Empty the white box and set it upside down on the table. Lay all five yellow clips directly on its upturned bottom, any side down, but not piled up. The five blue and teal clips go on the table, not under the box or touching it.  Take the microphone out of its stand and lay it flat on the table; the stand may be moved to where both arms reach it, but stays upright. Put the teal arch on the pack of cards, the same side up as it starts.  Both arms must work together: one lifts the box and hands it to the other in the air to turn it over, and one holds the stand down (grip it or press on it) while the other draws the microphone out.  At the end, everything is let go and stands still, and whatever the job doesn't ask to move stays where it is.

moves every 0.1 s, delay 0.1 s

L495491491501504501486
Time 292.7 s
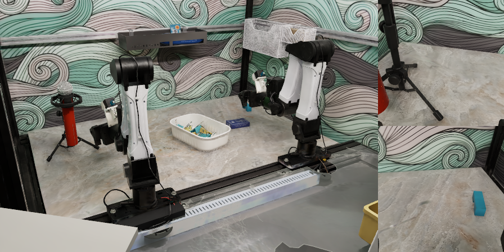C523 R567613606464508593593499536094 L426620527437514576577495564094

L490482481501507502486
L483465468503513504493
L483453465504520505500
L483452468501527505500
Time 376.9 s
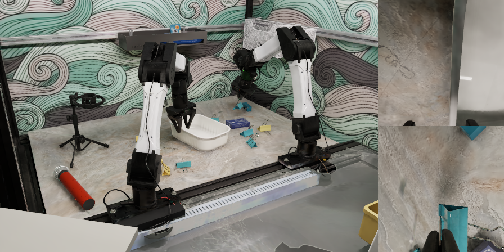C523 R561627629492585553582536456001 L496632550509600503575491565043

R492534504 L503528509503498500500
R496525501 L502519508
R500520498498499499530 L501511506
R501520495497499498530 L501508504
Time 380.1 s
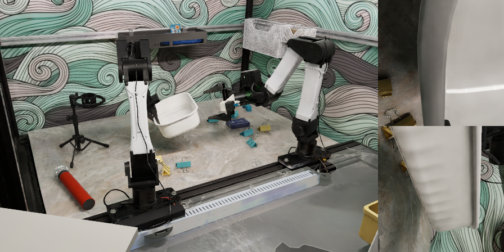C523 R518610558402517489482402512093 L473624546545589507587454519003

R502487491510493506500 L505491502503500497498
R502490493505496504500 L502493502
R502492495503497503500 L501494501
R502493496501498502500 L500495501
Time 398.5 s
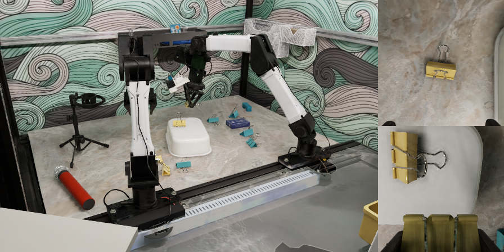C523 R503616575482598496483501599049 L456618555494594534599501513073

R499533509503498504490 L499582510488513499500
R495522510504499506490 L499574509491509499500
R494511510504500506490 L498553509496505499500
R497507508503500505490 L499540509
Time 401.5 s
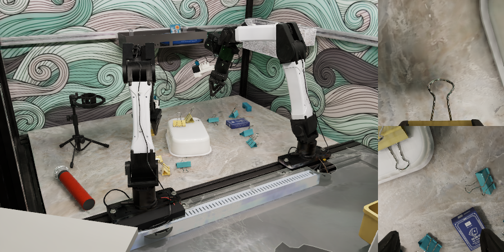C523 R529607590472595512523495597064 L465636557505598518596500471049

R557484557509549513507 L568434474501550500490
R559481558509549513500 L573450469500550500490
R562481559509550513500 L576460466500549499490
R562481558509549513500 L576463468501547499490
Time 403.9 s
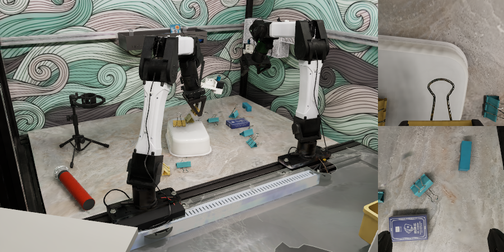C523 R569596623483583553595499532073 L509612543520598505528499404049

hold
hold
R502511508498500500480 L501510501500502500490
R504522516497501500480 L501518501500505500490
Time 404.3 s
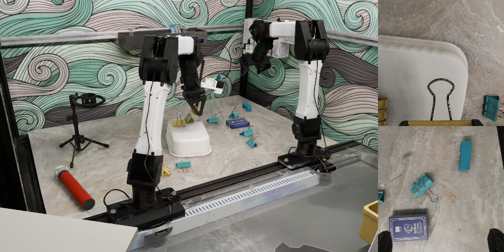C523 R569596623483583553595499532073 L509612543520598505528500404049

R508541531496502499488 L502530501500508501490
R511553541496503499500 L502539500499510501490
R514560550496504499500 L502542501499508501490
R513561555497503499500 L502543502499505500490
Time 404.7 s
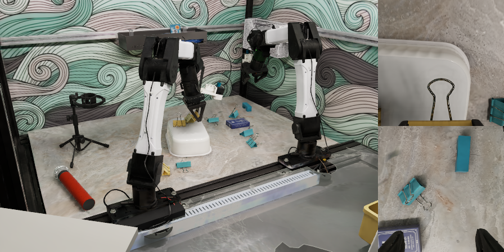C523 R571611631487587547596499529054 L509619543519598504522500402049

R511559556498503500500 L502542503499503500490
R510557555499502500500 L502541503
R505550545 L502535503
R501544536503499501500 L501532502
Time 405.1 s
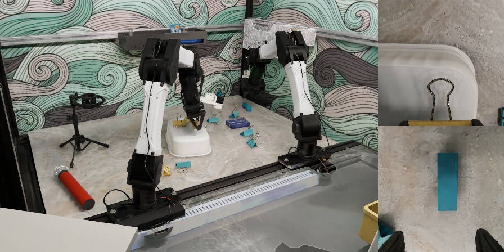C523 R575633648491590542597499523054 L509626543520598505519501402049

R499532524503498501500 L501527500497501501490
R498523519503498501500 L500524499496501501490
R499513515503498501500 L500522497495501501490
R499508512503498501500 L499522496495501501490
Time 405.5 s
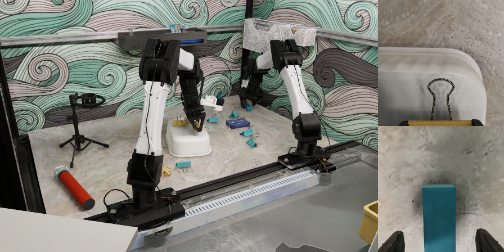C523 R575645655492590543597498523054 L510628544521598507519503402049

R501505507 L499522495495501501514
R501503504 L499521495495501501513
R502503502 L499519495495500502510
R502503501 L499512497497500501500
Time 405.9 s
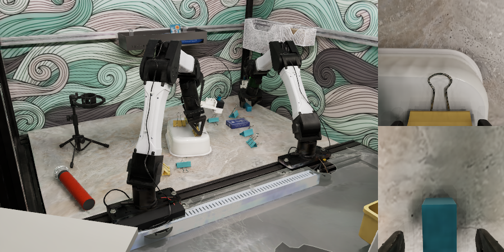C523 R574646657491589545597498523054 L510631544521598506518502402061

R502503501 L500504499
R502503500
R501503500
R501503500
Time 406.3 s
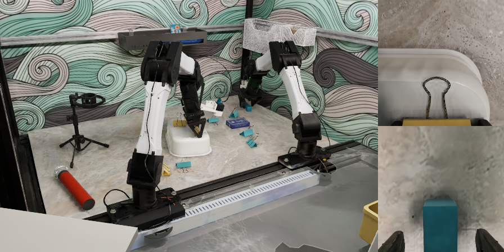C523 R574646658491589545597498523054 L510633544520598503518499402061

R501502500499500501460 L500486500
R501501500500500501460 L500472500
R501500500500501500473 L497448497501495500500
R500499500500500500487 L494429495502491499500
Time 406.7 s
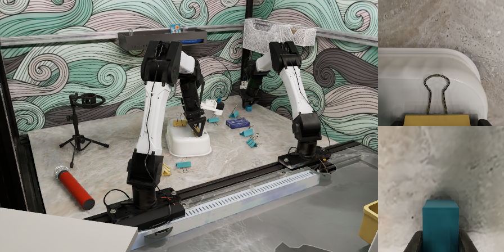C523 R574647658490589544597499525022 L510631544520598503518499402061

R500500499500500500487 L478441480503469498500
R500500499500500500487 L464456466504449497500
R501486496499501500490 L452474456505433497500
R502473492498502500490 L449483465507424498500
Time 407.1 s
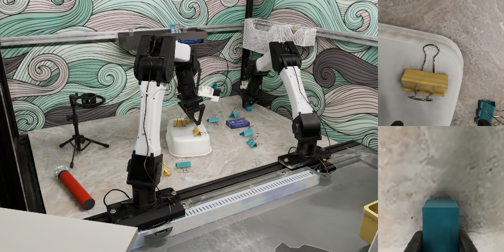C523 R574647658490589544597499525022 L505618536520598508544499410061

R502450491498510500490 L451489476510421498513
R501427492499518500490 L450490479512419498513
R494425474501530501490 L448493478512418498507
R486435452502539501490 L447495477513417499500
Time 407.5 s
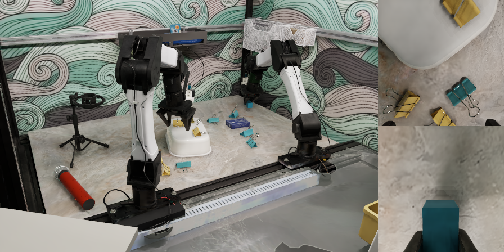C523 R575639657493590542599500516022 L491618521508598521592501461073

R479462426499545500490 L452496481512426499500
R478485417498549500490 L457497483511435500500
R484499417498553499490 L469494493510455501500
R491501419499556499490 L479492499508472502500
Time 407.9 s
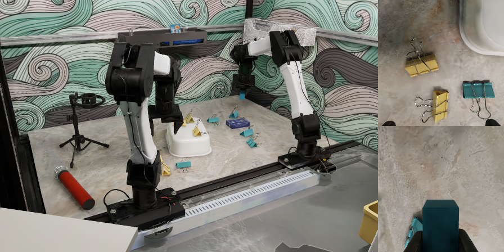C523 R564627638507590542598501481022 L480620513493596526597501525073

R495495422501556498490 L486491503507484502500
R497490422502556497490 L489491503506490503500
R501488431503549497490 L490491503506493503500
R505488439502543496490 L490491503505494504500
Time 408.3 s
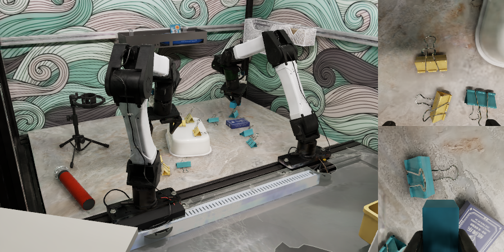C523 R554629616523592532579501439022 L478620513489596526592500540073

R512487460503531495490 L492492503505496503500
R517486477503520495490 L494495502503498502500
R517486489503512495490 L497497502
R515486493503507495490
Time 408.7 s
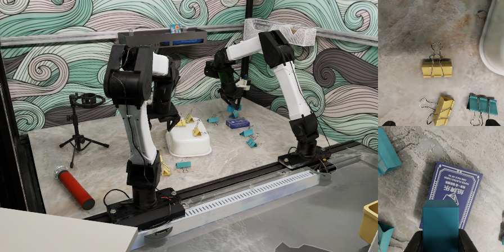C523 R553630605531592524560501420022 L475618513485594530590500544073

R514486494502504495490
R514486495502503494490
R511487495501502495490
R508489497501501497490
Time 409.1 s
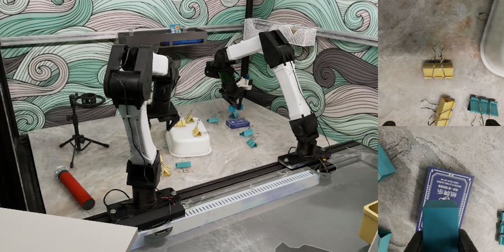C523 R554629604534591524557500418022 L475618513485594530590500544073

R504493498
R501497499
hold
R498502500
